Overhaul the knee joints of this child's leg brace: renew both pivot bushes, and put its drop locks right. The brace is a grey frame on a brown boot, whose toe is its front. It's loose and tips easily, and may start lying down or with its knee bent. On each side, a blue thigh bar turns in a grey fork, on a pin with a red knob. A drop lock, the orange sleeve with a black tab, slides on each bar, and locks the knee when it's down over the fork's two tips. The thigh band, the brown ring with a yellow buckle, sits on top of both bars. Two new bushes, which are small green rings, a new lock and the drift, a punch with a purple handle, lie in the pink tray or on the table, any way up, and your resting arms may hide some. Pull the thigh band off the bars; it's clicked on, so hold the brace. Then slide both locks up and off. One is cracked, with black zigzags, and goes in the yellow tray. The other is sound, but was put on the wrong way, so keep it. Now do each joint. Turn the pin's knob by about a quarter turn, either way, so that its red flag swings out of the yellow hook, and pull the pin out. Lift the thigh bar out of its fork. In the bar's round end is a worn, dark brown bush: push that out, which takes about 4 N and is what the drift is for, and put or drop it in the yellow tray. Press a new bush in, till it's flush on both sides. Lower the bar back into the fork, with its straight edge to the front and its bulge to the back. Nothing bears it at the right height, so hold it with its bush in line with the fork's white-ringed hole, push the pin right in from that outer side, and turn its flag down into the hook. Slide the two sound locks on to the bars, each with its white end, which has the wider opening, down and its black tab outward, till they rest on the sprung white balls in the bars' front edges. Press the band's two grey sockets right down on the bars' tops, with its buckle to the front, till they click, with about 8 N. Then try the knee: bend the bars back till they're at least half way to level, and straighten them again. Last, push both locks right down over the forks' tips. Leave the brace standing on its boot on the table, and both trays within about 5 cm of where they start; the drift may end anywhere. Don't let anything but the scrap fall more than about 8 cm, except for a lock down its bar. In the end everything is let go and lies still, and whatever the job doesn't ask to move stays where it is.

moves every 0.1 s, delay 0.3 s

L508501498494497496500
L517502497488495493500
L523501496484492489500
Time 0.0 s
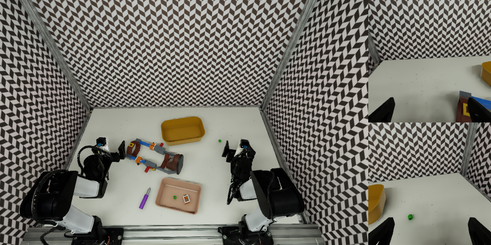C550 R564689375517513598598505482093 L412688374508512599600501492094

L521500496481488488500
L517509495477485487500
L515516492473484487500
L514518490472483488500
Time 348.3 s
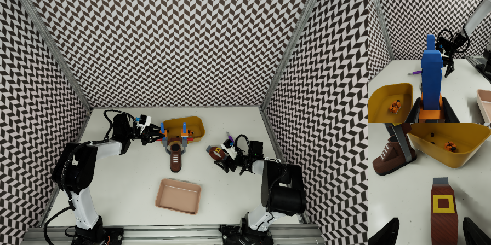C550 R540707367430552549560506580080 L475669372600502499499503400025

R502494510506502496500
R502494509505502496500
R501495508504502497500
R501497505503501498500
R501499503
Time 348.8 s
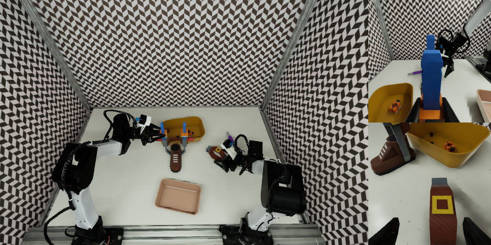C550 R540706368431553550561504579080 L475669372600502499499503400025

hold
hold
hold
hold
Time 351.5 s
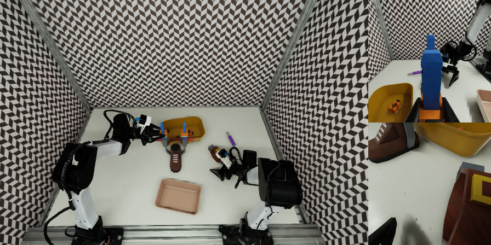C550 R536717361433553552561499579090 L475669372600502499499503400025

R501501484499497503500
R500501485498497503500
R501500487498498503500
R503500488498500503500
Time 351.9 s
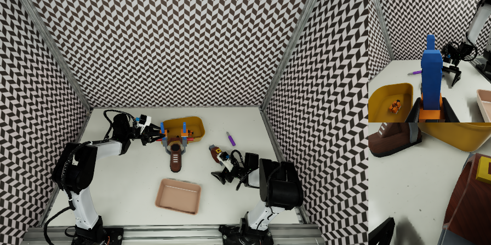C550 R538718359434553552561499579092 L475669372600502499499503400025

R504500488498501503500
R502500490498500503500
R500499492499499503500
R498500494499498503500
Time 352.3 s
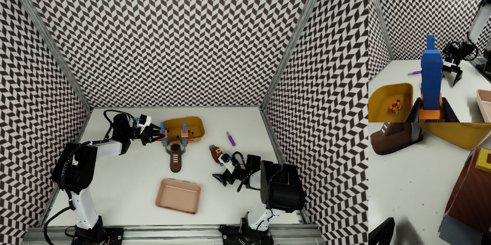C550 R539718356434553553562499579092 L475669372600502499499503400025

R498500493499498503500
R498500494499498503500
R498500494499498503500
R498500495498498502500
R498501496
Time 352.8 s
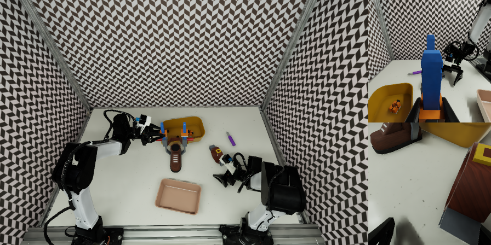C550 R540718356434553554563499578092 L475669372600502499499503400025

R499501497
hold
hold
hold
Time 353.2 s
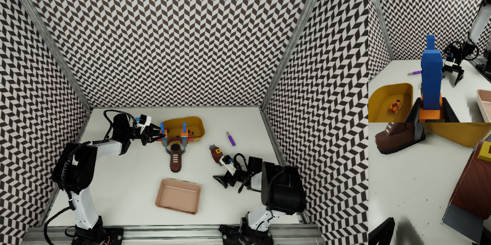C550 R540718354433553552561501579092 L475669372600502499499503400025

R500499502
R500498502
R500498503
R501499502
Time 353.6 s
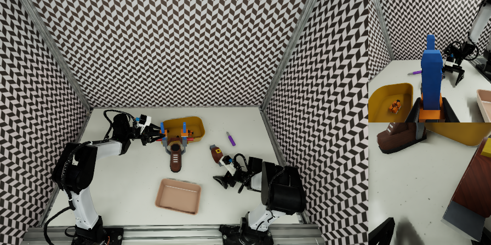C550 R540719354432553551561502579092 L475669372600502499499503400025

R500499502
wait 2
R506497503499503499500
R512494504496506498500
R515494504491511496500
R516497502485516494500
R513503498482517493500
R511508496481517493500
R510510495482516494500
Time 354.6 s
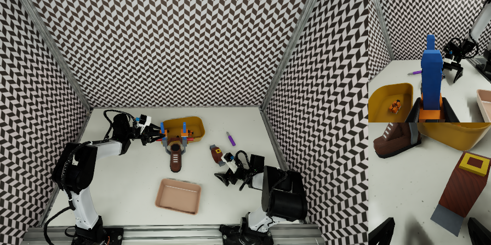C550 R542714356436554554565501576092 L475669372600502499499503400025

R510510496484516494500
R513504499485519492500
R514499503485522490500
R513494507487523489487
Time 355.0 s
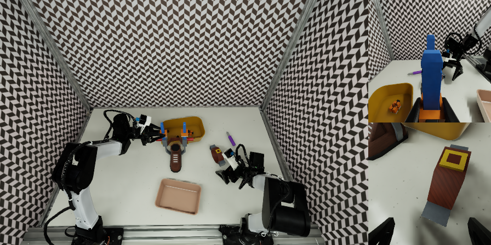C550 R544714356445563555573505568092 L475669372600502499499503400025

R511494509487522489488
R507496510488521489493
R505495512490519490500
R503494514492518490500
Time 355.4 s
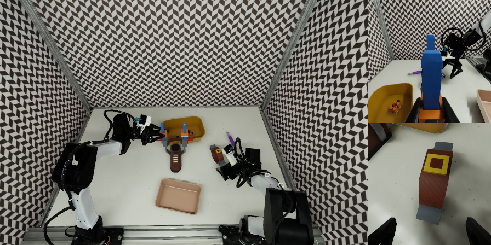C550 R546711358460573555584506554084 L475669372600502499499503400025

R504496514493516491500
R505501510494513493500
R504504508496509494481
R502505506497506495481
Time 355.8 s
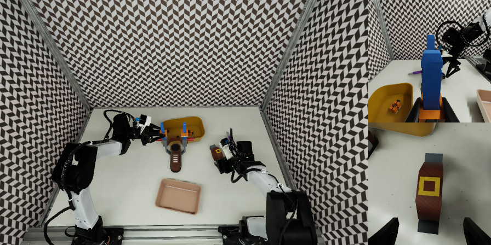C550 R544707362472580554591503542081 L475669372600502499499503400025

R499503508499503496490
R498501510500502497500
R498500510500502497500
R497500510500501497500
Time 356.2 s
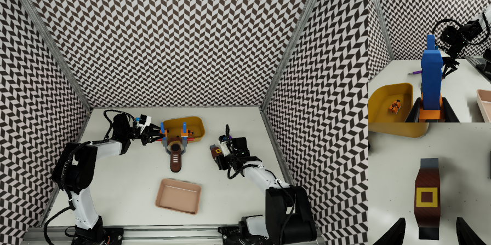C550 R544707364478583552593502537063 L475669372600502499499503400025

R496500510500501497500
R499501507500501497500
R501502505500502497500
R503502504500502497500
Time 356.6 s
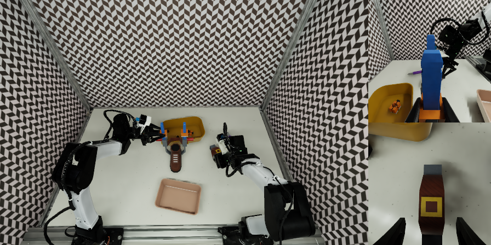C550 R542706366478583551593502538062 L475669372600502499499503400025

R503502504500502497500
R503502504501502497500
R503502505501502497500
R503502504501502497500
R502500504
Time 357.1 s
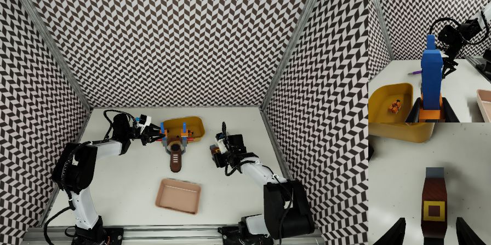C550 R541706366478583551592502538062 L475669372600502499499503400025

R501498504
R500497504
R500498503
R500499502
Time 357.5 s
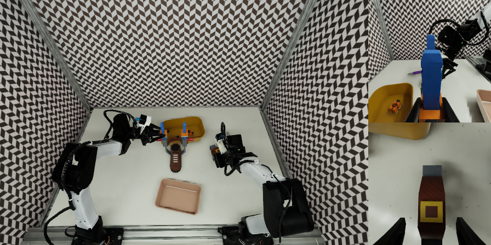C550 R542707366481584551593499537062 L475669372600502499499503400025

hold
hold
hold
hold
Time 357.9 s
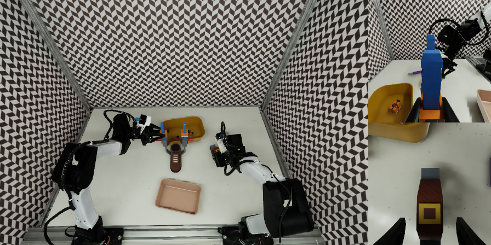C550 R542707367481583552593499536062 L475669372600502499499503400025

hold
R500501499499500500460
R500501499499500500460
R500501499500500500460
R500500499500500500473
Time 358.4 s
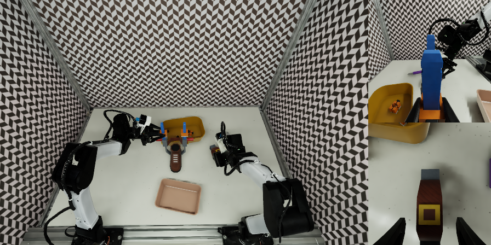C550 R542707367481583552593498536062 L475669372600502499499503400025

R502502498499500499474
R504503496498500498474
R507496503502501494490
R510489509507501490490
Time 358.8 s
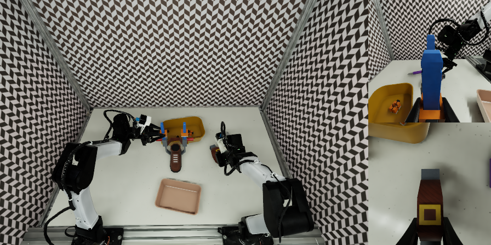C550 R542707367481583552593498536028 L475669372600502499499503400025

R512487512511500485490
R511485513513498482490
R508485513515496480490
R507486510516496479490
R506488507516496478490
R507490506516496478490
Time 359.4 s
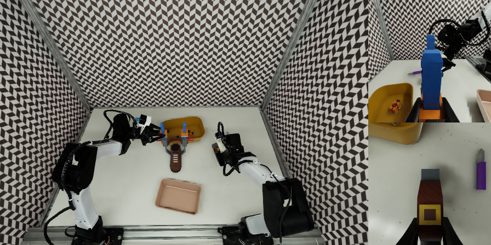C550 R544705370491582557592485536028 L475669372600502499499503400025

R507488507517497478490
R508486508517497479490
R507484509518497479490
R507482509519497479490
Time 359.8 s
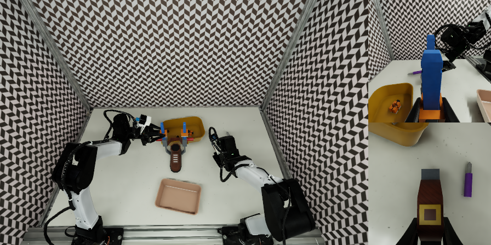C550 R544705371501575566584464540028 L475669372600502499499503400025

R506482509519497479490
R505482508519498479490
R505483508518498480490
R505487506517498480490
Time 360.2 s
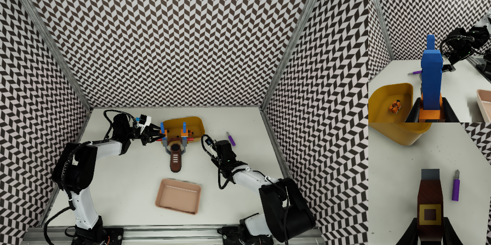C550 R544703372510565575573444539028 L475669372600502499499502400025

R505495502514499482490
R503501499511499485490
R503505498508499490490
R503506498506500493490
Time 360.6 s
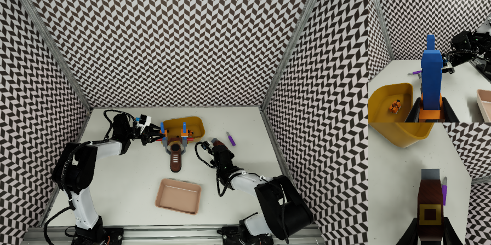C550 R543702373516552584559426534028 L475669372600502499499502400025

R505509496503501495490
R505513495500501495490
R505508495500502497490
R504503497501502498490
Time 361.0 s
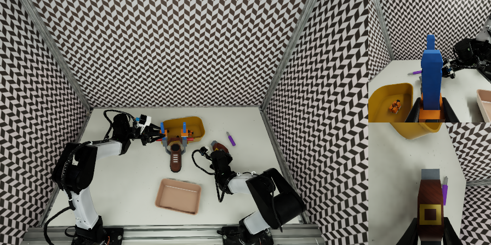C550 R543707372519548586549420534028 L475669372600502499499502400025

R504501496
R504501496
R504501496501502498540
R504501496501502498540
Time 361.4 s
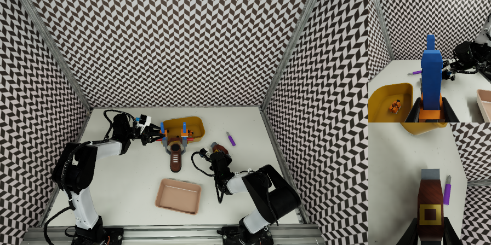C550 R543709372519548586548419534028 L475669372600502499499502400025

R504500497501502498540
R503500499501501499516
R502499500501501500511
hold
hold
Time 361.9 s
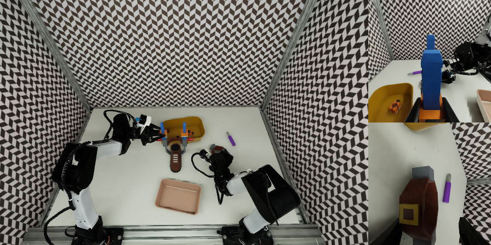C550 R544709371521547586547418534073 L475669372600502499499502400025

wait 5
R501501500
R499500494
R497498489
R497497484499500500500
R498494483499500500500
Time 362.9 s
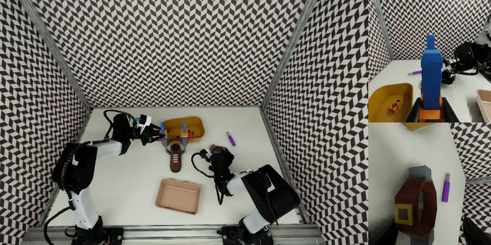C550 R544709371522547586547418533080 L475669372600502499499502400025

R499492484497500500500
R500493485495500499500
R495491490494497504500
R490491494494495509500
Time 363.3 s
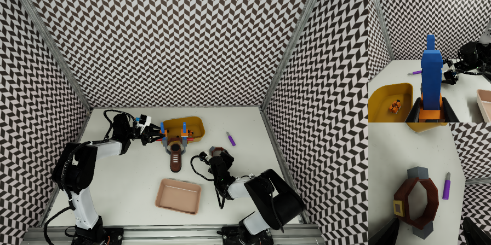C550 R543708367520546586547418533080 L475669372600502499499502400025

R486495498493492515513
R484498500493490520513
R489501499492491522508
R490501499493491523500
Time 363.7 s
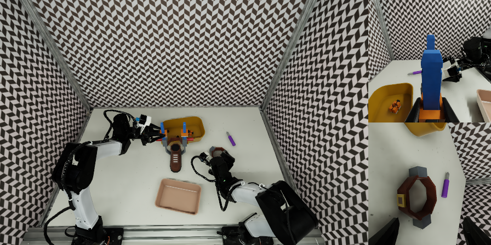C550 R542705364518548586548420535080 L475669372600502499499502400025

R491500498493491524500
R491501498493490524500
R492501496493490524500
R491501495494489524500
